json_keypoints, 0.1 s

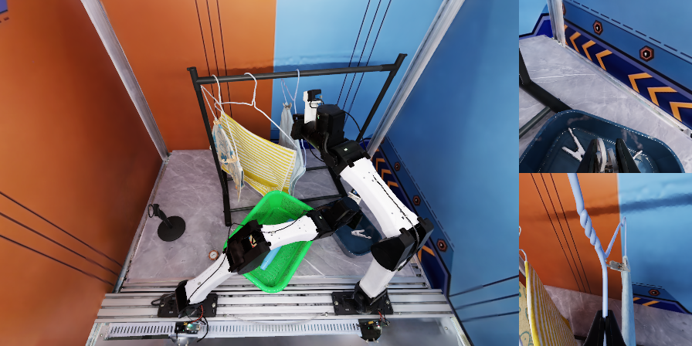R 475 -75 446, 93 33 -18, 31 -94 -13, 3. L 291 -320 161, 53 -76 -38, -77 -62 18, 18. Camera -129 54 877, 64 -1 -77, -1 -100 0
{"right": {"points": [363.7, -114.4, 466.9, 471.4, -64.1, 447.2, 478.5, -85.8, 444.1]}, "left": {"points": [228.0, -229.3, 207.2, 276.4, -332.2, 164.4, 305.7, -308.5, 157.7]}}

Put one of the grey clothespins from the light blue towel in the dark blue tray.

{"right": {"points": [360.4, -111.2, 467.7, 468.7, -62.6, 447.3, 474.7, -81.4, 444.2]}, "left": {"points": [232.6, -233.6, 196.1, 273.6, -330.7, 137.5, 294.1, -317.7, 135.4]}}
